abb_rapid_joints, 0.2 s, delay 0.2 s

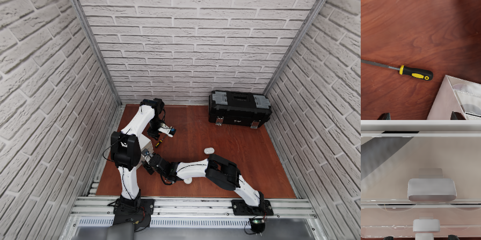R joints 73 133 87 19 17 8, 235 272 59, 53 71 -46, 80 -60 0, 43. L joints -14 112 104 -83 4 95, 355 203 140, -3 -6 -100, -95 33 1, 50. Camera -121 81 877, 63 -1 -78, 0 -100 2
T_ROB_R: MoveAbsJ [72.8,132.7,86.8,18.6,17.1,8.0], vmax, fine, tool0;
T_ROB_R: g_MoveTo 43.3;
T_ROB_L: MoveAbsJ [-13.8,111.8,103.9,-82.6,3.6,94.6], vmax, fine, tool0;
T_ROB_L: g_MoveTo 50.1;

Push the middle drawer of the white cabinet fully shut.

T_ROB_R: MoveAbsJ [72.0,133.3,91.6,15.5,16.5,7.5], vmax, fine, tool0;
T_ROB_R: g_MoveTo 43.6;
T_ROB_L: MoveAbsJ [-13.7,113.6,106.0,-83.2,3.9,94.4], vmax, fine, tool0;
T_ROB_L: g_MoveTo 48.9;
